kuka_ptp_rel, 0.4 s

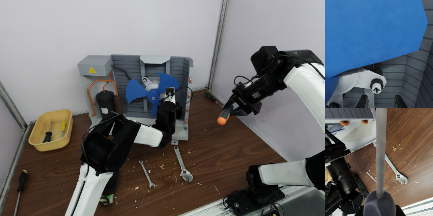R joints -13 57 76 -83 -26 47, 202 -273 277, 44 35 -83, -67 -49 -56, 25. L joints -53 132 85 50 -28 1, 441 -152 191, 90 -43 2, -43 -90 1, 30. Camera -191 114 657, 76 -27 -59, -34 -94 0

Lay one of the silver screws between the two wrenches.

R: GRIP(0.0)
L: PTP_REL {A1 0.21, A2 1.32, A3 2.55, A4 -1.23, A5 -0.11, A6 0.04}
L: GRIP(30.4)
